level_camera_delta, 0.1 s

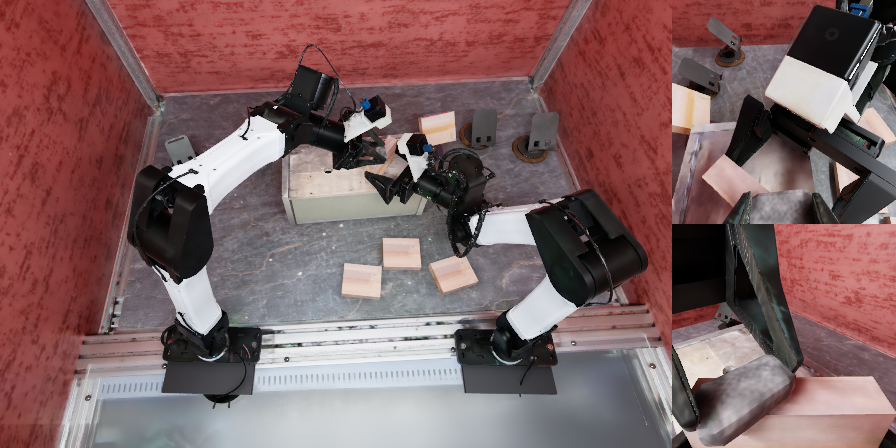R 91 665 491, -81 8 59, 59 -1 81, 86. L 78 612 477, 87 49 3, 2 3 -100, 36. Camera 845, -1 89 46, 100 1 0

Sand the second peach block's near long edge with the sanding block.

R500500500500500500460 L483511479496501502496
